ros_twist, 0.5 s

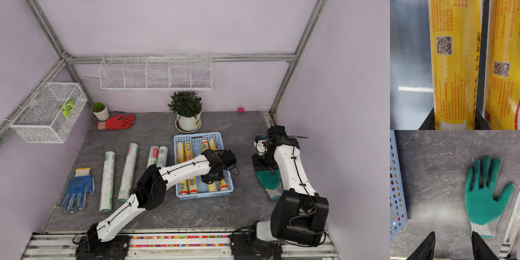R 277 -354 141, 20 3 -98, 10 -99 -1, 46. L 286 -142 23, 24 -2 -97, 11 -99 5, 38. Camera -114 -61 879, 63 -1 -77, -1 -100 0

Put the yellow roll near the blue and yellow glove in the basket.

right_twist: {linear: {x: 0.000, y: 0.000, z: 0.000}, angular: {x: 0.00, y: 0.00, z: 0.00}}
right_gripper: {position: 0.046}
left_twist: {linear: {x: 0.000, y: -0.001, z: -0.001}, angular: {x: 0.00, y: 0.00, z: 0.00}}
left_gripper: {position: 0.000}
